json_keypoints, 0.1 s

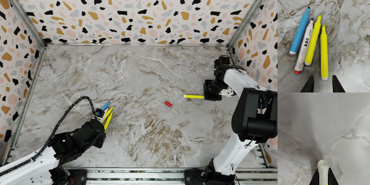R 375 -355 31, 8 2 -100, -100 5 -8, 14. L 193 158 59, 54 -19 -82, -34 -94 0, 28. Camera -27 -9 819, 47 0 -88, 0 -100 0
{"right": {"points": [365.4, -357.7, 150.9, 391.8, -355.9, 32.7, 358.0, -354.3, 30.0]}, "left": {"points": [128.4, 181.1, 157.5, 185.0, 135.7, 58.9, 201.2, 180.8, 59.1]}}

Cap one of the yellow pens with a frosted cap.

{"right": {"points": [353.1, -372.2, 136.1, 364.4, -373.5, 16.2, 344.5, -372.1, 16.0]}, "left": {"points": [128.4, 181.1, 157.5, 184.6, 134.6, 58.9, 201.6, 181.8, 59.1]}}
